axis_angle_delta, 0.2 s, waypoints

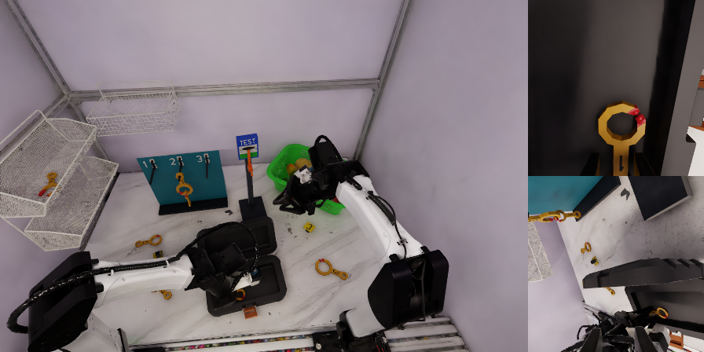R 309 -140 253, 23 68 -70, -26 -65 -72, 24. L 147 24 34, 5 -19 -98, -98 -22 -1, 22. Camera -126 -65 822, 69 -5 -72, -8 -100 -1

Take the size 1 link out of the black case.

right position: 0.0 0.0 0.0; rotation: -0.05 -0.67 0.74 0.1; gripper: 2.3
left position: -0.3 0.5 -0.7; rotation: 0.74 0.60 -0.30 1.6; gripper: 2.2
